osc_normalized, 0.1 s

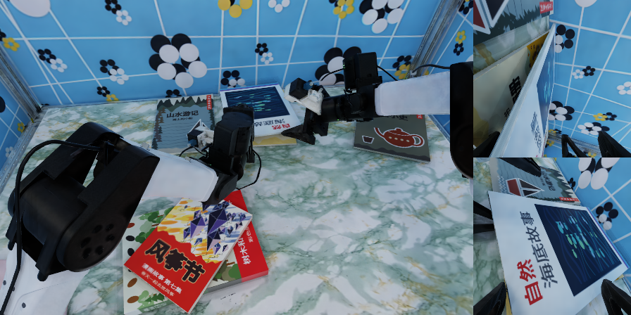R 554 -155 67, 45 75 -49, 88 -29 37, 93. L 535 -37 66, 94 -23 -27, 28 1 96, 93. Camera 21 3 542, 65 -2 -76, -7 -100 -3

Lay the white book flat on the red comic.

[0.000, 0.000, 0.000, 0.006, 0.000, 0.000, -1.00, -0.002, 0.000, 0.001, 0.000, 0.000, 0.000, -0.99]
